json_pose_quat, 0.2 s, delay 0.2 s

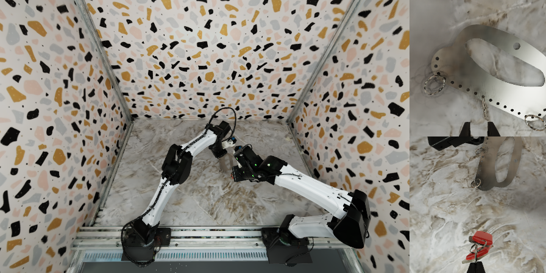R 235 -93 164, 43 23 -87, 26 -96 -12, 1. L 403 -33 57, 11 -21 -97, -88 -47 0, 15. Camera -144 77 874, 64 -3 -76, -1 -100 3
{"right": {"position": [0.235, -0.093, 0.164], "rotation": [0.091, -0.961, -0.111, -0.235], "gripper": 0.001}, "left": {"position": [0.403, -0.033, 0.057], "rotation": [0.063, 0.851, -0.512, 0.101], "gripper": 0.015}}

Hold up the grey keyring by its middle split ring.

{"right": {"rotation": [0.092, -0.961, -0.113, -0.234], "gripper": 0.000}, "left": {"position": [0.393, -0.033, 0.040], "rotation": [0.026, 0.873, -0.474, 0.112]}}
